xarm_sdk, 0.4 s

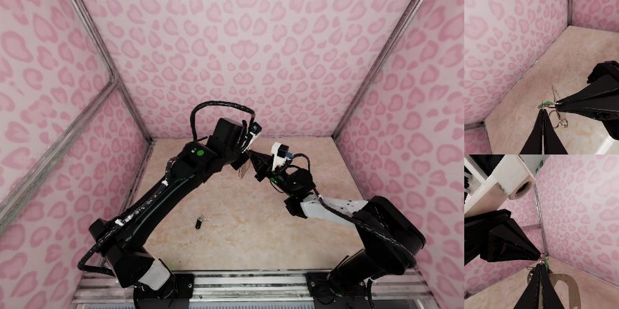R 361 -7 313, 58 75 33, 82 -55 -19, 2. L 369 28 330, 69 -38 -61, -67 -66 -34, 1. Camera -49 60 800, 64 0 -77, -1 -100 -1
right.set_servo_cartesian([361.1, -6.9, 312.7, -29.3, -67.6, -96.3])
right.set_gripper_position(20)
left.set_servo_cartesian([369.0, 27.8, 329.5, -150.7, -45.3, -67.2])
left.set_gripper_position(12)

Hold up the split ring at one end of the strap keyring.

right.set_servo_cartesian([363.8, -4.1, 313.9, -28.6, -67.4, -97.1])
right.set_gripper_position(0)
left.set_gripper_position(0)
